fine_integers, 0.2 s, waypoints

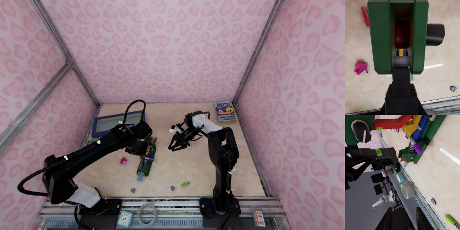R 257 -65 153, -44 76 -47, 10 -48 -87, 32. L 233 102 164, 19 -4 -98, -20 -98 1, 22. Camera -114 -80 884, 64 1 -77, 0 -100 -2
25689,-6454,15326,-20573,-3807,4190,3224,23293,10200,16373,30880,-3034,2967,2190

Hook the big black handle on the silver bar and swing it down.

25659,-6487,15277,-20646,-3788,4167,3318,24134,9974,16172,30891,-3054,3202,0
